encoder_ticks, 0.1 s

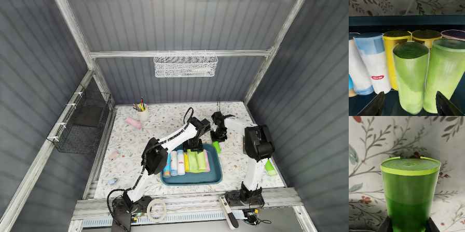R joints 12 114 78 -53 0 14, 354 -227 27, 0 1 -100, -4 -100 -1, 37. L joints -53 128 118 -85 7 -51, 239 -38 117, -14 -2 -99, -2 -100 2, 61. Camera -124 90 908, 63 -4 -77, -6 -100 0
2183,3345,2930,1449,2047,2209,37,1444,3500,3394,1083,2129,1465,61

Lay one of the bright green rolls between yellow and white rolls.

2183,3345,2930,1449,2047,2209,0,1482,3325,3214,1140,2040,1497,71
